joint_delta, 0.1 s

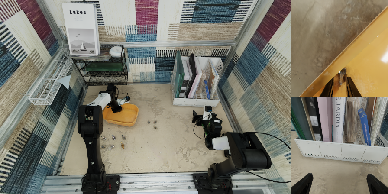R joints -3 87 15 61 -2 -2, 377 -316 110, 97 -2 -22, -1 -100 3, 89. L joints -3 125 95 -45 8 59, 471 251 25, 22 -16 -96, -88 -46 -13, 23. Camera -106 52 891, 62 0 -78, -2 -100 -1

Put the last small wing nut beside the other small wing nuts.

L501500496500502501501
